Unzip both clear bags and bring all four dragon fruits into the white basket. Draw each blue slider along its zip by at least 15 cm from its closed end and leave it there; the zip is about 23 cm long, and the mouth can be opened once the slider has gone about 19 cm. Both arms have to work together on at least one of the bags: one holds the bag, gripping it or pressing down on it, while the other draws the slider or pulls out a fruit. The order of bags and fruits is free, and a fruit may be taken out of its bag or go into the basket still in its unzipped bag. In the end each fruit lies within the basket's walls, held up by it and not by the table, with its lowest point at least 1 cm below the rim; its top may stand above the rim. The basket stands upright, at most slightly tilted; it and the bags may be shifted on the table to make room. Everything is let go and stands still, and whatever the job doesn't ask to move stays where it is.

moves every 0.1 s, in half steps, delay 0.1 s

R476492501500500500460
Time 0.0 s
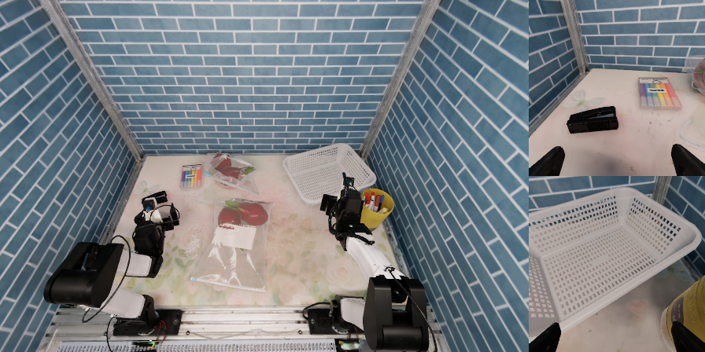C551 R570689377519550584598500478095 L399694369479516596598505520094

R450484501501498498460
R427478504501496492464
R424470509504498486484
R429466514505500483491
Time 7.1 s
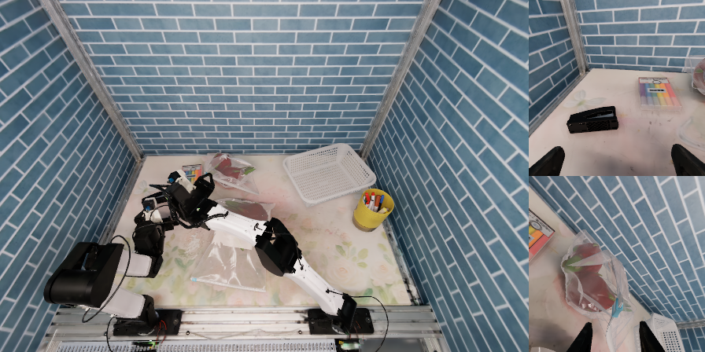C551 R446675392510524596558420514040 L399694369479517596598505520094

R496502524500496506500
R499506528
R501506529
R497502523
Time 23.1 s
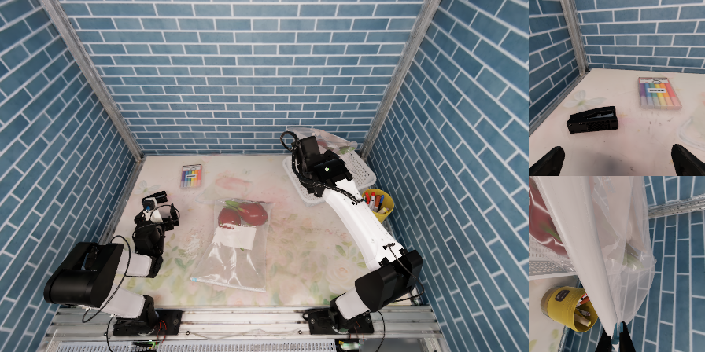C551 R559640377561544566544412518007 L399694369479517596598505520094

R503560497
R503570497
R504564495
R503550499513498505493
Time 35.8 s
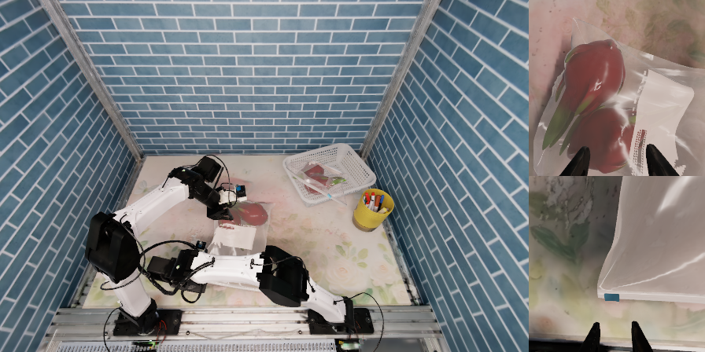C551 R439713307483597519597520486027 L467689361549587501512495401051

R491548501499498497500 L481526494
R494562500499496493500 L487510505508496497500
R496570498499496493500 L490512504508496497500
R499572497498496490500 L488510502506498496500
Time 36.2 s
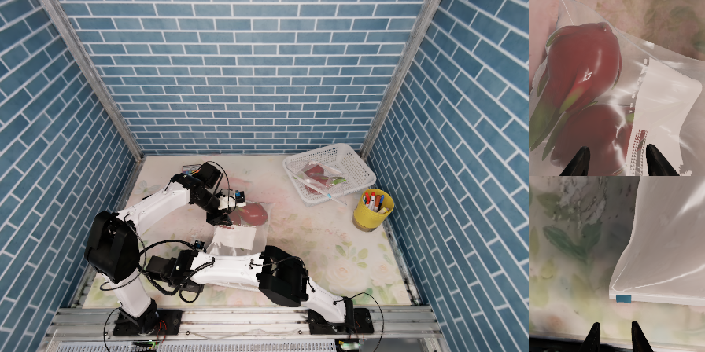C551 R437714308480596520596523487027 L466694360548588500512493401051

R503564497498496490500 L490506502506498496500
R503552497498496490500 L490506502505498498500
R506546496498496490500 L489512500
R506544496498496490500 L488518497
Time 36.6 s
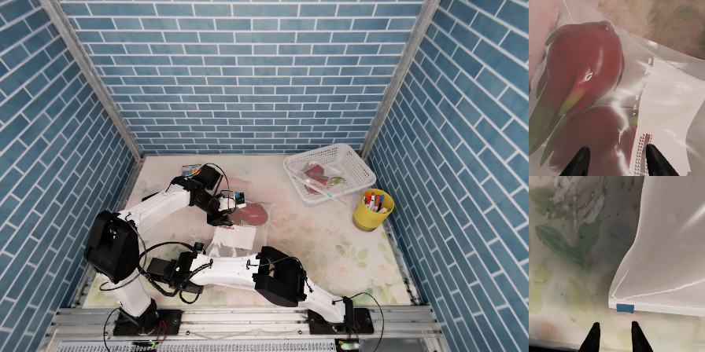C551 R436716308480596520597523487027 L467695361550587502512495401051

R506544496498496490500 L485522494
R506544496498496490500 L483524493
R506540496498498490500 L482522492498496504500
R506524496498498495500 L482522492498496506500
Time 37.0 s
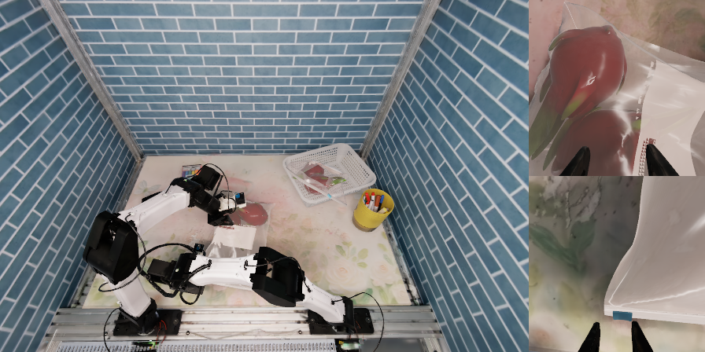C551 R437721308483597519597519488027 L467696361552586504512497401051

R503508497 L481522490498496506500
L479522489495496507500
R499494497 L478522491495496507500
R499494497 L481520490495496507500
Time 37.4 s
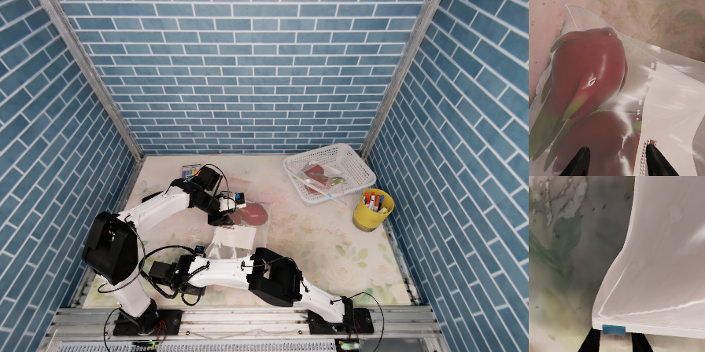C551 R437723308485597519598518489027 L467696361553585505511498401051

R500494500 L481520490494496508500
R500494500 L481520490494496508500
R500494500 L482518490492496510500
R500494500 L482518490492496510500
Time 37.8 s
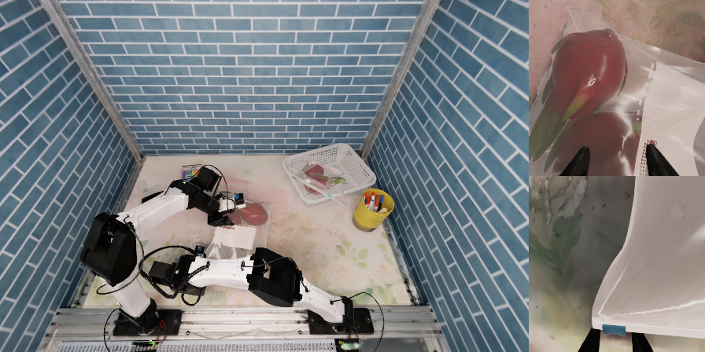C551 R437723307485597518598518489027 L467696361554584505511499401051

R500494500 L484518491492496510500
R500494500 L484516491492496510500
R500494500 L484516491492496508500
R500494500 L484518491492496508500
R500494500 L484516491492496508500
R500494500 L484516491492496508500
R500494500 L484516491492496508500
R500494500 L484516491492496508500
R500494500 L484516491492496508500
R501488503 L484516491492496508500
R505480504 L484516491492496508500
R503480503 L484516491492496508500
R501484503 L484516491492496508500
R501492503500500500488 L484516491492496508500
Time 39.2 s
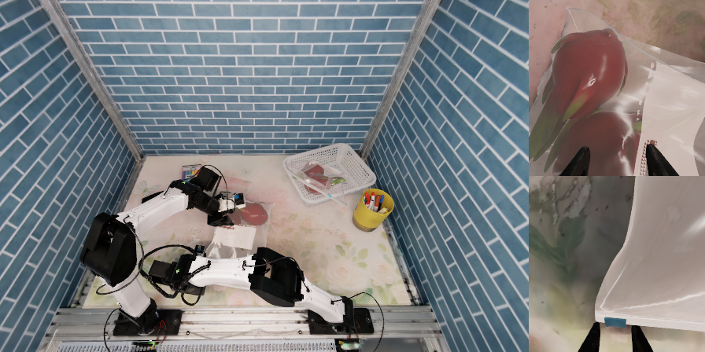C551 R437720307483597518598519489027 L467696361553584506511499401051

R501496503501500498488 L484516491492496508500
R499496502501500498492 L484516491492496508500
R499496502 L484516491492496508500
R497496503 L484516491492496508500
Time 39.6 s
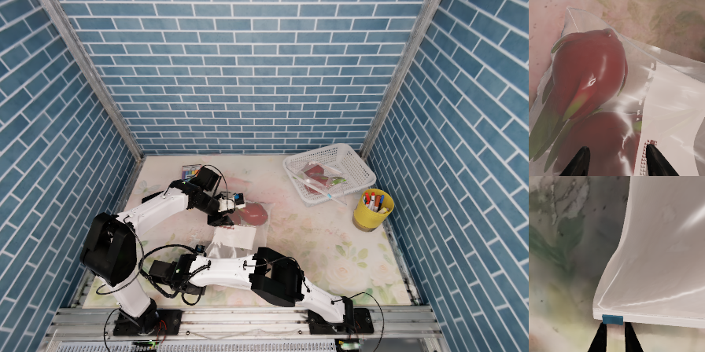C551 R438721307485597518598518489015 L467696361553584506511499401051

R494496504 L484516491492496508500
R497498512 L484516491492496508500
R502500520 L484516491492496508500
R505504519 L484516491492496508500
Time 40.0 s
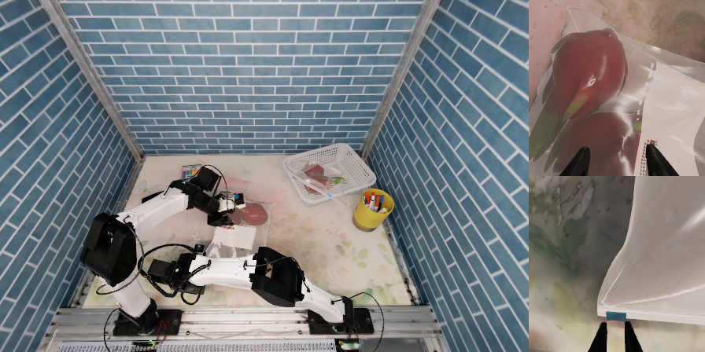C551 R438720308484597518598518488015 L467696361553584506511499401051

R503504512 L484516491492496508500
R501504503500498500485 L484516491492496508500
R501504498500498500485 L484516491492496508500
R503504499500498500488 L484516491492496508500
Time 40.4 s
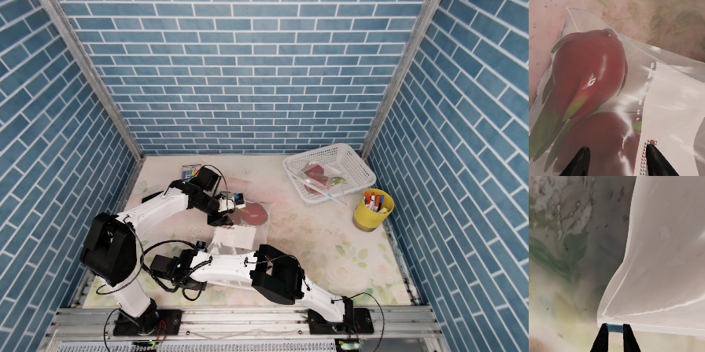C551 R438720310484597519598518488013 L467696361553584506511499401051

R503504497500498500488 L484516491492496508500
R503504497500500500488 L487516490492498508500
R519506497500500496490 L487516490492498508500
R535506495499500491490 L487516490492498508500
